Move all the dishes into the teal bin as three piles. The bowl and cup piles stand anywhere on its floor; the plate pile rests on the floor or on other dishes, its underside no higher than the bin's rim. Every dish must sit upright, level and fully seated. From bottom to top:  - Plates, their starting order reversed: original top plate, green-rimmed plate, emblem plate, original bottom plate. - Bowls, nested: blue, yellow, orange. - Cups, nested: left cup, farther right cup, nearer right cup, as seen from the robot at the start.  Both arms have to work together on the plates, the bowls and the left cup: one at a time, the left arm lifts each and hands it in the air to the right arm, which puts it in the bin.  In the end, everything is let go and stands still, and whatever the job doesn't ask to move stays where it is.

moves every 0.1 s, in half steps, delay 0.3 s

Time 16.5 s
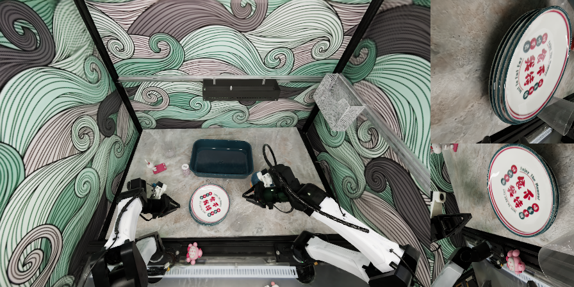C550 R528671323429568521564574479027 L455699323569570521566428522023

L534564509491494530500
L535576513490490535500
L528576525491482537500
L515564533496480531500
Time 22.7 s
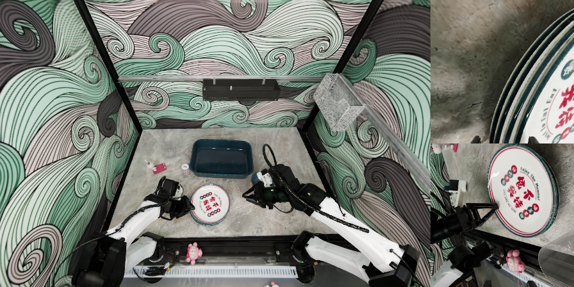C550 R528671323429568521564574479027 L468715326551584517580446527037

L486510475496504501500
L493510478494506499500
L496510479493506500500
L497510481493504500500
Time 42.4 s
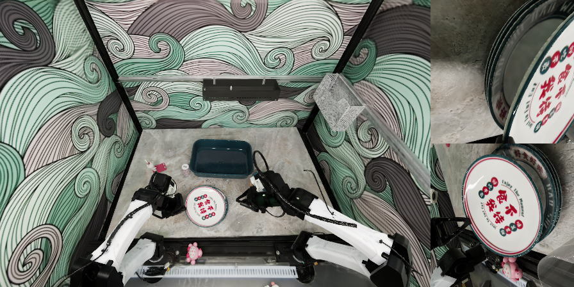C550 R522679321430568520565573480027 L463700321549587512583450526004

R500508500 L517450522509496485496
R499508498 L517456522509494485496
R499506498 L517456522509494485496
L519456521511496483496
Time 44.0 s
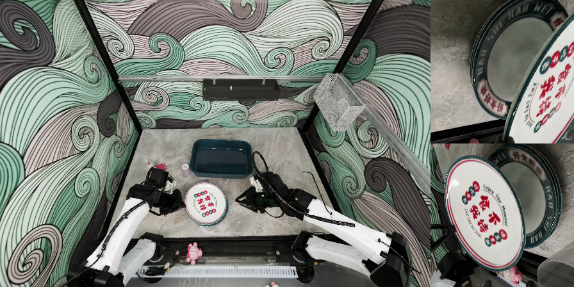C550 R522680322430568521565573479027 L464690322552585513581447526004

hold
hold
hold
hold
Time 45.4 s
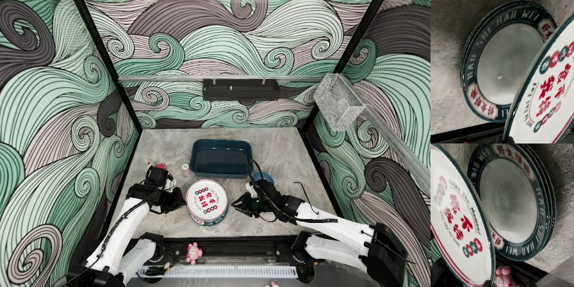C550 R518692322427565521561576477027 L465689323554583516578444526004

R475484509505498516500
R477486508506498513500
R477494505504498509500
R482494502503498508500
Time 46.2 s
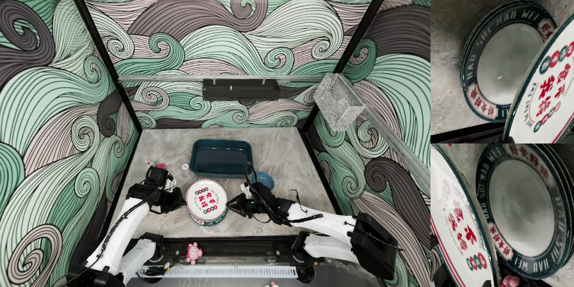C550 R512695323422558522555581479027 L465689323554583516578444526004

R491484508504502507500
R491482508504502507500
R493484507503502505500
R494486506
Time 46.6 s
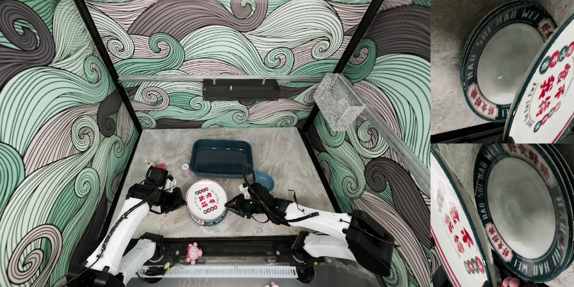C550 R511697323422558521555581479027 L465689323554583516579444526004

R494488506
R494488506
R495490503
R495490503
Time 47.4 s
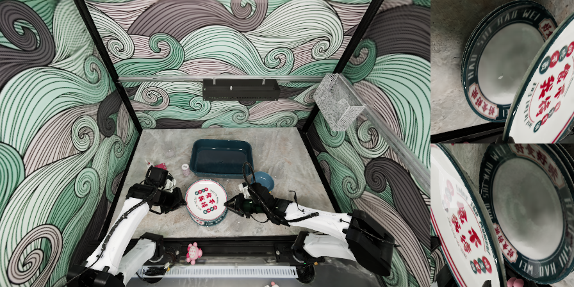C550 R510696323421557522553582479027 L465689323554583516579444526004

hold
hold
hold
R500500500500500500474
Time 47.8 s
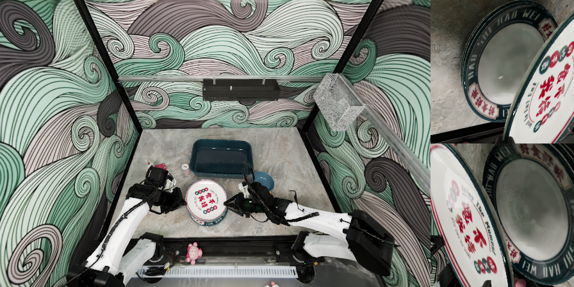C550 R509695324420556522552583479027 L465689323554583516579444526004

R500500500500500500474
R500500500500500500490
hold
hold
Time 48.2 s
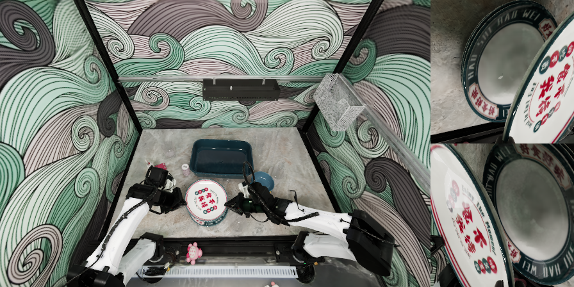C550 R510695324420556522553583479007 L465689323554583516579444526004

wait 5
L502500499500500500520
L502500499500500500520
L502500499500500500516
hold
hold
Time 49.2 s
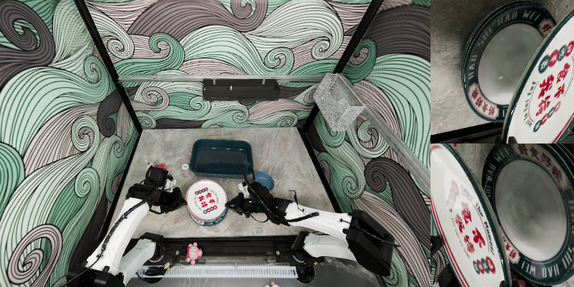C550 R510695324421557523553582479004 L465689323554583516579444526007

hold
L492488498
L485478495
R501498509 L467490493502504492500
R501498521 L449510488502508484500
R502496539502498499497 L451548487501514480500
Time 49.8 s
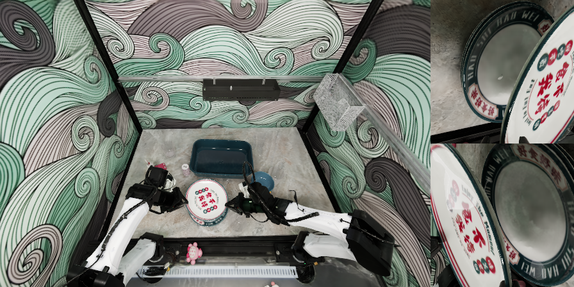C550 R510695324421557523553582479004 L465688324554583516578444526023

R501490557 L470576479499522477500
R500484555504494499497 L487580477501526476500
R501486559503492498497 L496560486506522480500
R504490564501490497497 L499540496511520483500
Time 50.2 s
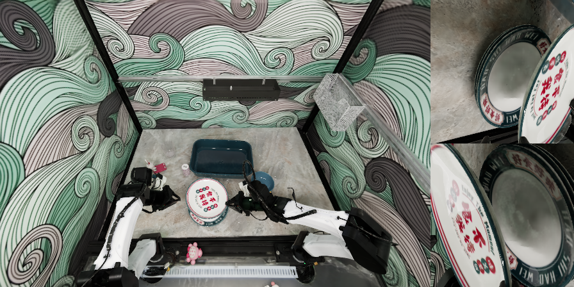C550 R510696326422558523553581477004 L456687326557579523574439527023

R505494571501488497497 L502526496513516487500
R508494571499488496497 L505520492505510490500
R507494569499488496497 L506516487502508492500
R506494568499486496497 L509510485497506492500
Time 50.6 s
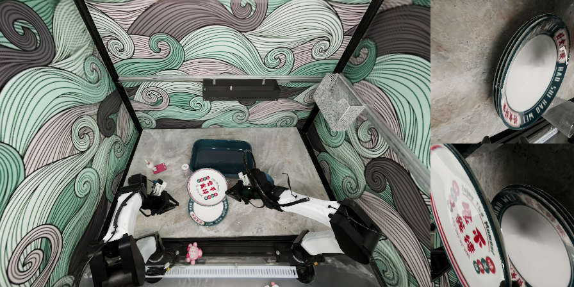C550 R511694340423558526554581477004 L453698325566574517571432521023

R507496569498488497497 L508510483495504492500
R508500567497488495497 L510510482493502493500
R508500564495488496497 L508510483493500493500
R509498566495488496497 L506508484494500494500
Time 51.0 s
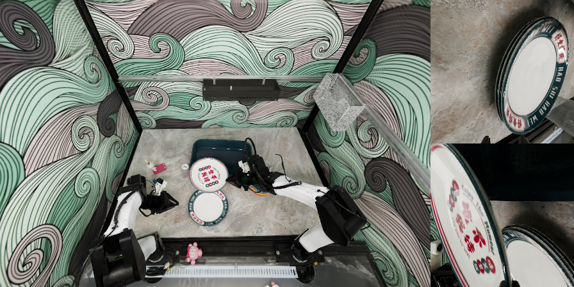C550 R512692353424560526555580478004 L453699327567572518571431515023

R509498566495488496497 L505504490495500496500
R509500566495488496497 L505500492
R510502563492488495497 L503500493
R509504558491488497497 L503500493
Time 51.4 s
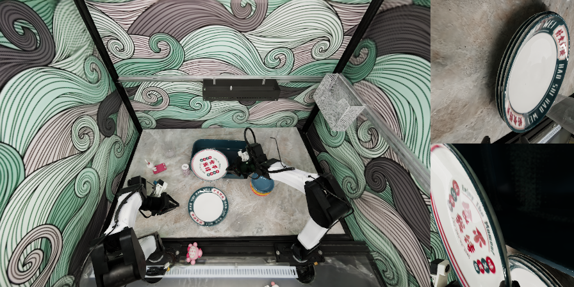C550 R513691370426561527558579479004 L454701325568571517569429516023

R511504550491490497497 L502500496
R509506528492490498497
R508508516490490499497
R505508511490490499497
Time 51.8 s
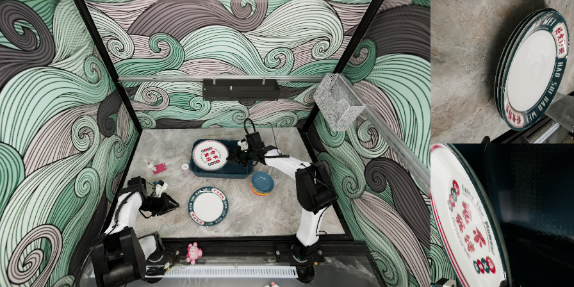C550 R514690385427563527560578480004 L454701325569570516568429517023

R504508514491490501497
R505508511491490501497
R506508506489492502497
R504506502489492502497
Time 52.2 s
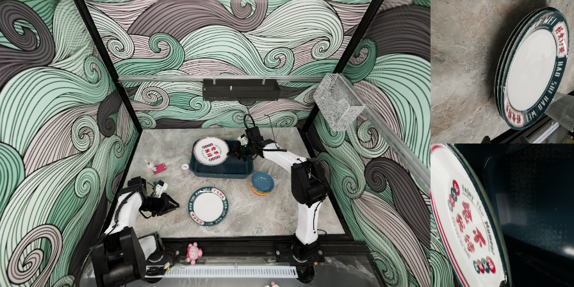C550 R515690392428565526562576480004 L454701324569570516568429517023

R503504493491492504497
R502508492492492503497
R502514492492492503497
R501518494492492503497
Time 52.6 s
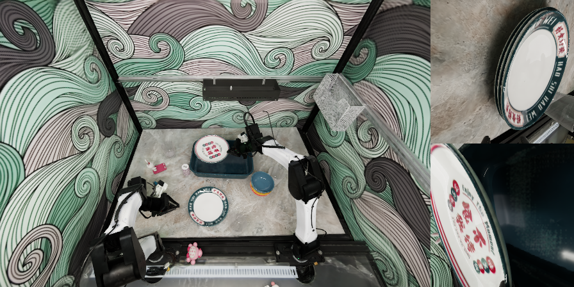C550 R515691396429566526562575480004 L454701324569570516568429517023

R503516493492492503497
R503510491493492504497
R502502489493492504497
R502500489493492504497
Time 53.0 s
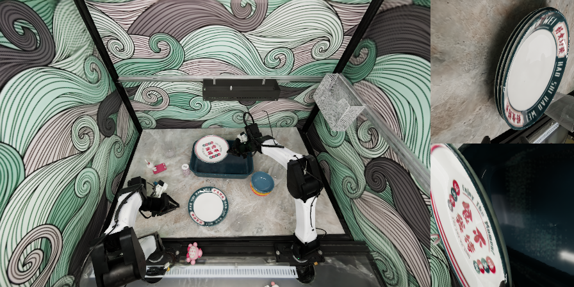C550 R515692397429566525563575480004 L454701324569570516568429517023

R500500488493494504497
R501502487492494505497
R501504487493494504497
R501504490495496503497
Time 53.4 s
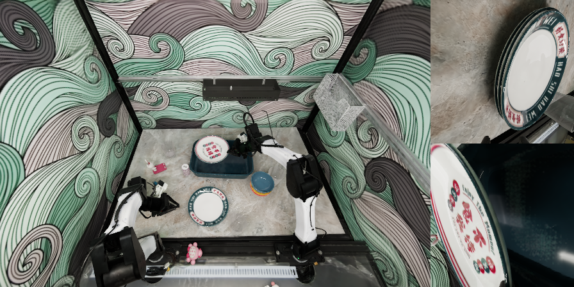C550 R516693397429566525563575480004 L454701324569570516568429517023

R498502494
R498500497
hold
hold
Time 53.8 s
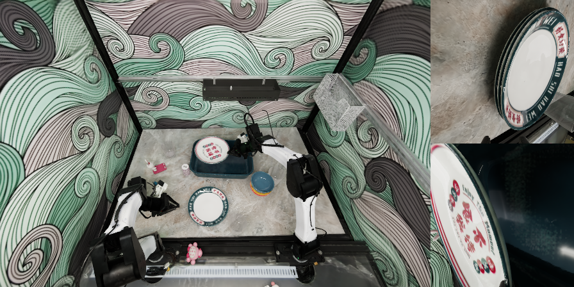C550 R516693396428566521562575480004 L454701324569570516568429517023

hold
R498514497 L506508498499500506500
R495526496503502501497 L515518497497500509500
R495554496 L528534496496500519500
R498574497 L532548498493498526500
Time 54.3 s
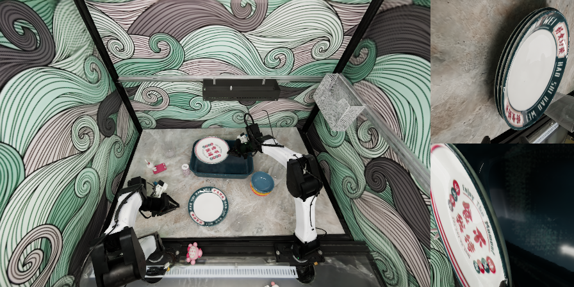C550 R516693396427565521562576480004 L454701324569570516568429517023

R499558503 L519540504496494524500
R497554507 L510536515498488523500
R497546507 L506534520498486523500
R497546507 L510534515500488522500
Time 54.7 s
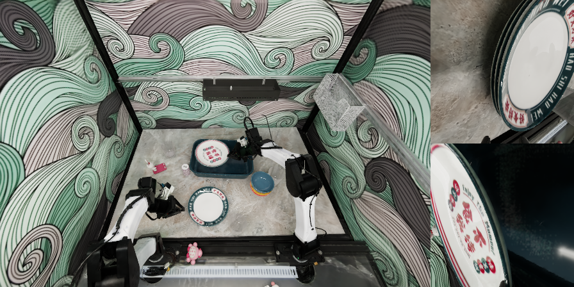C550 R516700395427565520562576479004 L461705321565575509574434515023

R498544504 L507530514500490519500
R499540503 L502526518504488517500
R498532501 L500520519504490514500
R498528501 L502520518505492511500
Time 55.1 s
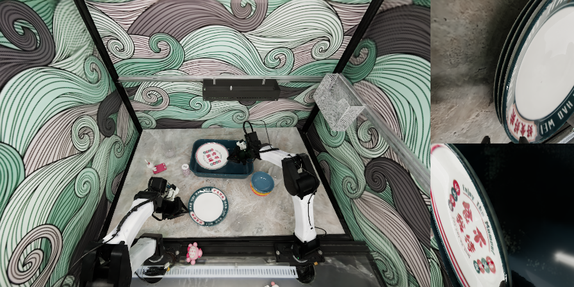C550 R516707395427565521562576480004 L464709320558581507579441518023

R500528500 L501518516504494509500
R500524500 L500514514504494507500
R501526497 L500516514504494507500
R501526497 L503516515506496506500
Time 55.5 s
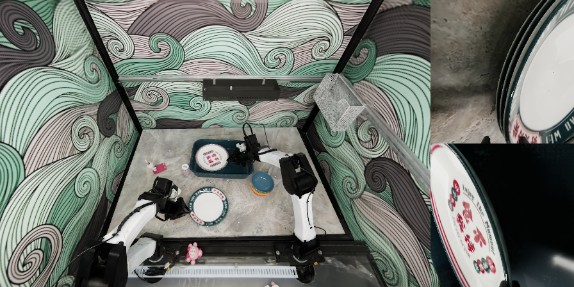C550 R516710395427565522562576481004 L465711321554584508581445521023

R501526497 L504518514506496506500
R501524497 L500514514505496504500
R501520497 L498510516505496504500
R501514497 L495506515505498504500
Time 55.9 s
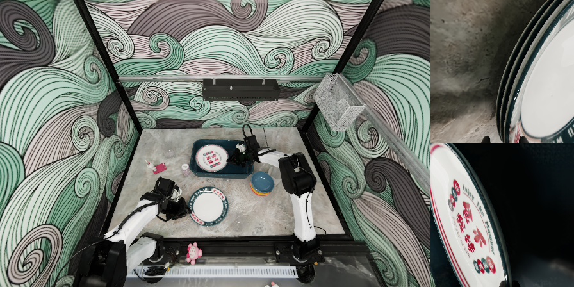C550 R516712396427564522561577481004 L466713321553584508582446522023

R499512496 L496506512505498504500
R502514496 L494504513506498506500
R501512497 L496504512506498506500
R499506498 L495504510505498504500
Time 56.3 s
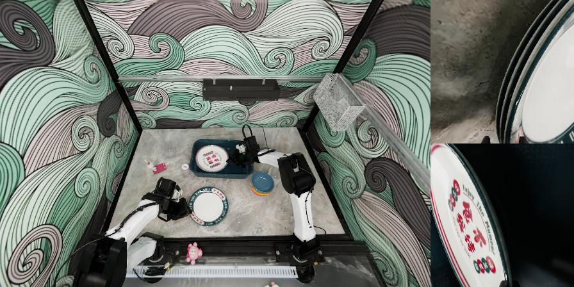C550 R516714396427564522561577481004 L467714321553584508582447522023

L497502507
L498502504
hold
hold
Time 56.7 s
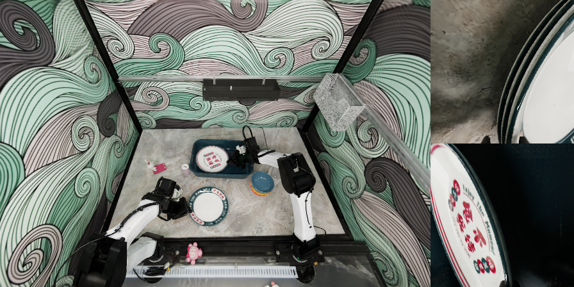C550 R516715395427564522561577480004 L466714323552585510582447522023

hold
hold
hold
hold
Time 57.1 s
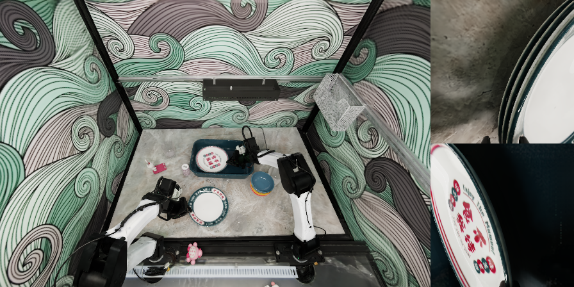C550 R516715395427564522561576480004 L466714323551585511583448521023

hold
R500500500500500500515 L502500499500500500476
R500500500500500500515 L502500499500500500476
R502500499500500500512 L501500497500500500491
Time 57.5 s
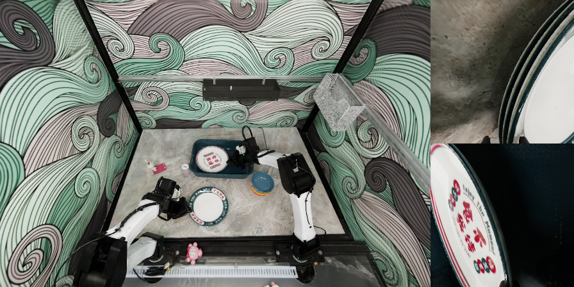C550 R516715395427565523561576479004 L466715323551585511583448522023

R502502496 L495504496499500503491
R501504494 L495504496499502503491
R504504495 L495504496
R503504493 L497504495
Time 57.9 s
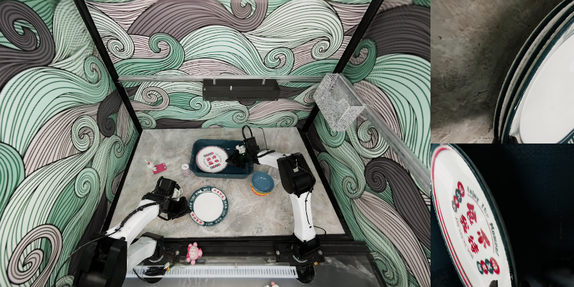C550 R516715396427564524561577481018 L467714323552584511582446522009

R501504494 L498502497
R502504496 L498502497
L498502497
L499502496
L499502496
L498502497
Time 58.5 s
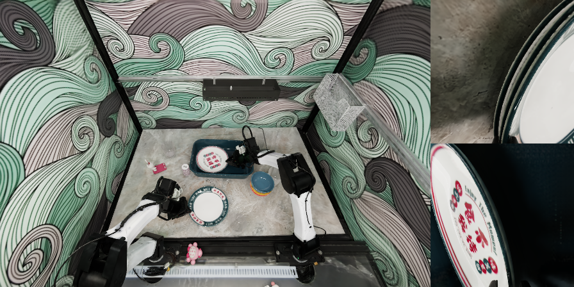C550 R516715395427564523561577480018 L467714323552584511582446522009

L498502497
L498502497
hold
L498502497498500501514
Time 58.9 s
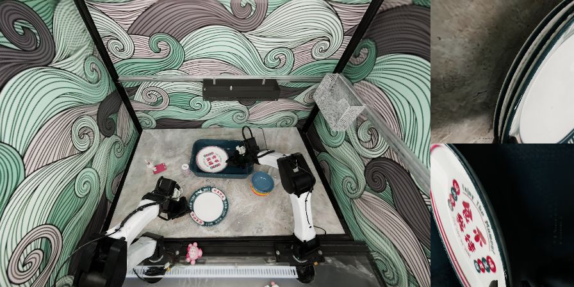C550 R516715395427565523561576479018 L467714324553584511582446521009

L499502496498500501506
hold
hold
hold
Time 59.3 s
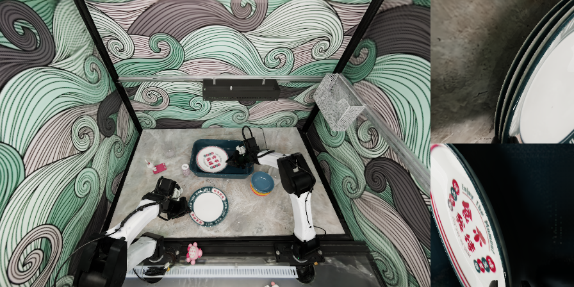C550 R516715395427565523561576479018 L466714323552585511583447520014

hold
hold
L498494501
L497490502
L498490501
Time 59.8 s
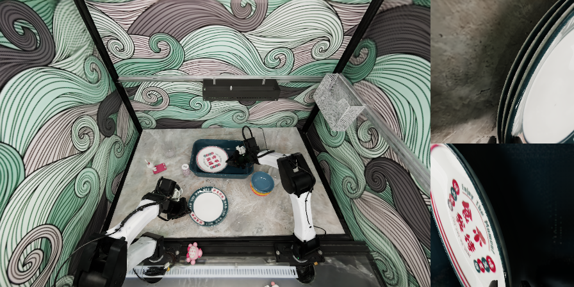C550 R516715395427565523561576479018 L466714323552585510583447519014

L499490503
L499492503
L499492506
L499492506
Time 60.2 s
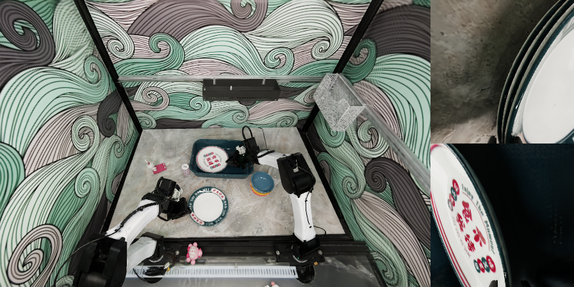C550 R516715395427565523561576479018 L466714323552585510583447520014

L499492506
L499492506
L499492506
L500492507
L501494509
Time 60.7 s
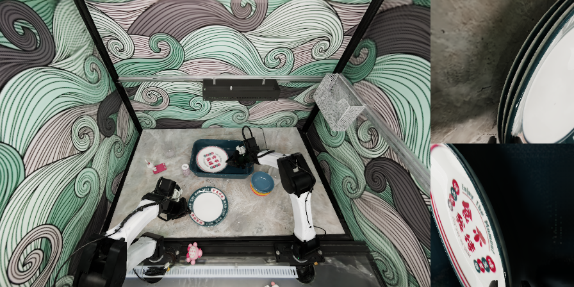C550 R516715395427565523561576479018 L466714322551585510583448520014

L503496508
L503496508
L503496508
L503496508
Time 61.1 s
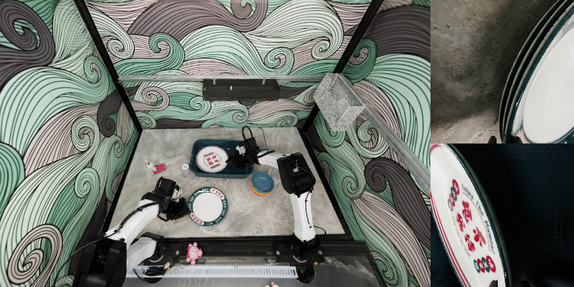C550 R516715395427565523561576479018 L466714322551586509583448521014

L503496508
L503496508
L503496508
L502496506
L503496505
L503498505
L504498502
hold
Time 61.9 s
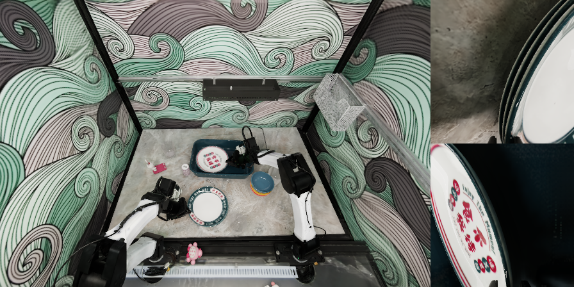C550 R516715395427565523561576479018 L466714322551586509583449521014

hold
hold
hold
L502500499499500498485
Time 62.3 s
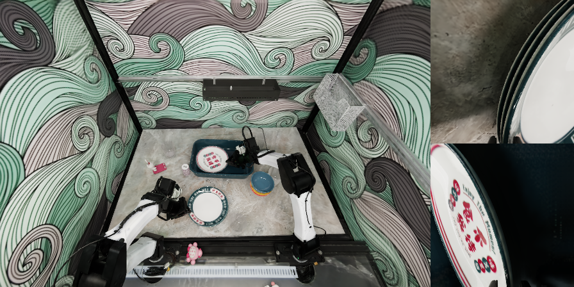C550 R516715395427565523561576479018 L466714323551585510583448521014

L502500499499500498485
L501502497500500500494
L496508491497502502495
L496506491497502502495
L496506491
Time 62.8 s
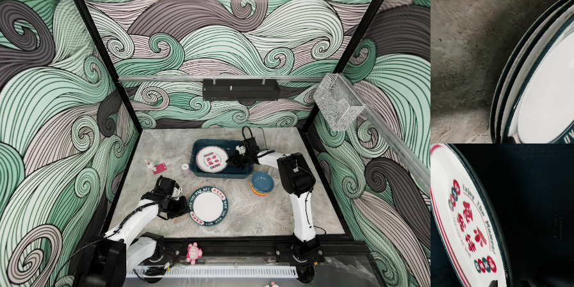C550 R516715395427565523561576479018 L466713324552584512582446521006

L496506491
L496506491
L496506491
L497506492
L497506492
L497506492
L497506492
L498506494
L498506494
L498506494
L498506494
R508490497 L498496494
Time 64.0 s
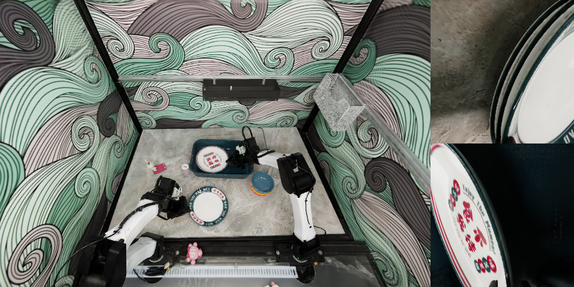C550 R516715395427565523561576479018 L466713324552584512582446521005

R517482494 L497488495499500498495
R523464492 L498464497500500493495
R525446486 L497440499502502489495
R523408487 L500408507506502484495
R518378488 L506382517510504479495
R518362469498498501507 L511378524512502475495
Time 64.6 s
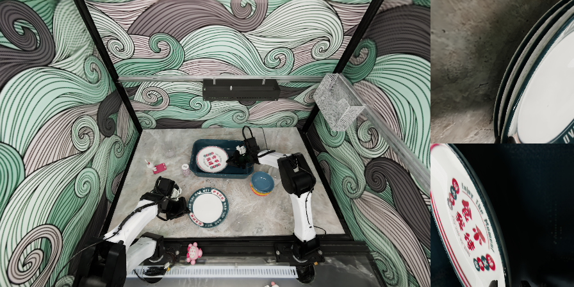C550 R516715395427565522562576479018 L466712322553584510582446521005

R522358450498496501507 L514384522511502473496
R531398423494498499500 L515410516510500475497
R534438409492498498500 L520424516511500476497
R536474398491498497500 L520434520512500478497
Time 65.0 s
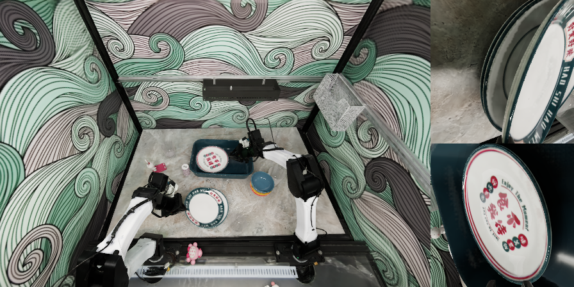C550 R519697394427564524561577481023 L463700322555583509581444520003

R528502419488498496500 L521440525513498480497
R526502423491500497500 L520444530516498480497
R527496420493500497500 L521450532516498480497
R531492405494500499500 L521452532517496482497
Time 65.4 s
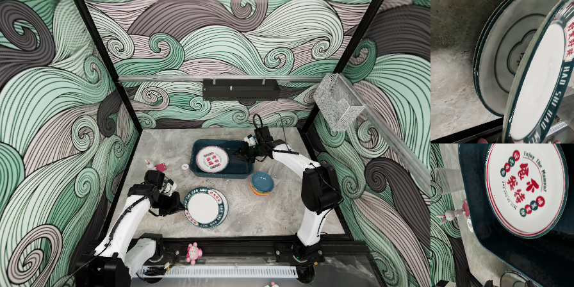C550 R523684384427564524561577483024 L463696320557582507579443520003

R523488430 L520452535517496482497
R518490429 L520452535515496483497
R515498421 L518458531513496484497
R518504403492500495500 L514470522510496486497
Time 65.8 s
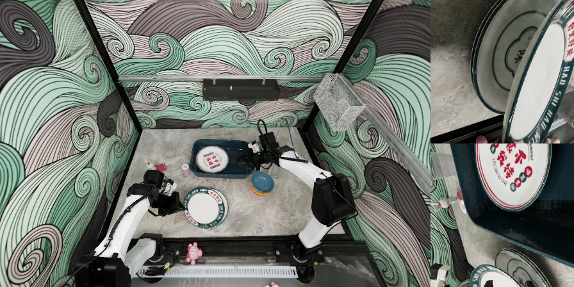C550 R527682371427565523562576481024 L463695320558581506579442519003

R511500426493502497500 L509486513506496491497
R501502425492502495500 L504494507
R499514422491504494500 L502498503
R497520404488504493500
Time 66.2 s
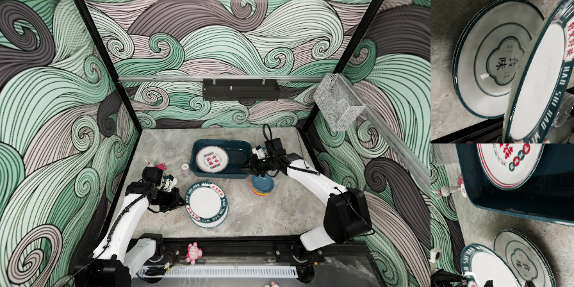C550 R530679360427564523562577482024 L465690324563577511575436517003

R502516427491506494500
R497514433491508494500
R490520433490510492500
R484526420490508492500
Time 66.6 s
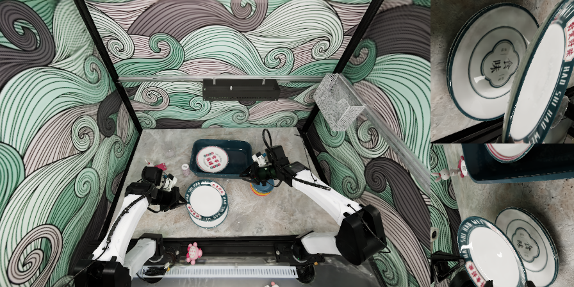C550 R528677348426564521562577484024 L466689324564576513574434517003

R491522442493510493500
R495518456496512493500
R493520464496514493500
R492522462496512493500
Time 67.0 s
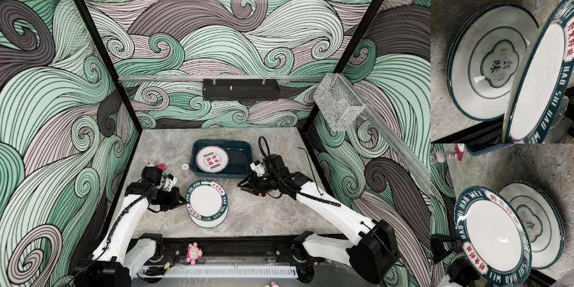C550 R524677336426565519563576484024 L466689324564576513574434517003

R494518468497512495500
R497518481497512495500
R498518487497512495500
R501518490498510497500
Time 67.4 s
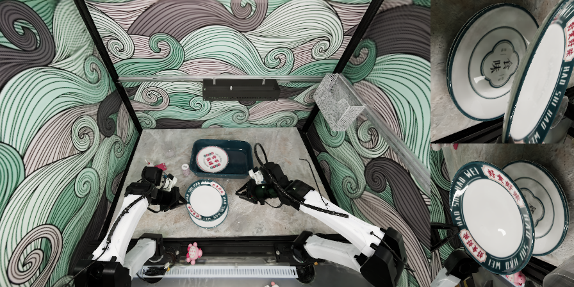C550 R522677328427566518564575483024 L466689324564575513574434517003

R501518490499510496500
R501516490501510497500
R500514488501508497500
R502516492501508497500
